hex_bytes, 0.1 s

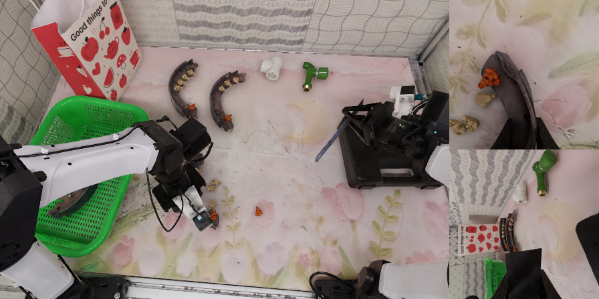R 282 573 379, -55 46 70, 46 86 -20, 26. L -95 677 196, 17 96 -21, -81 1 -59, 24. Camera 711, -1 89 45, 100 2 0

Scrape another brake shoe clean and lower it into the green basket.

800800800800800800FFF8027FD7F080B7277F4BB4
